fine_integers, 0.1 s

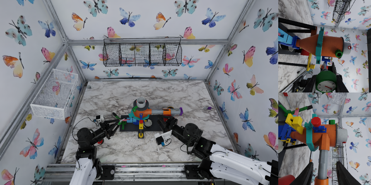R 219 -53 238, 69 72 -13, 12 6 99, 46. L 216 181 206, 60 -80 0, 10 7 99, 32. Camera -114 60 881, 63 0 -77, -1 -100 0
21851,-5257,23833,8136,18959,17010,4602,21643,18146,20558,14753,5888,4061,3202

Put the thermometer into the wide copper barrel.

21830,-5228,23847,8132,18969,16997,4624,22134,16971,25037,13270,6891,3186,2016
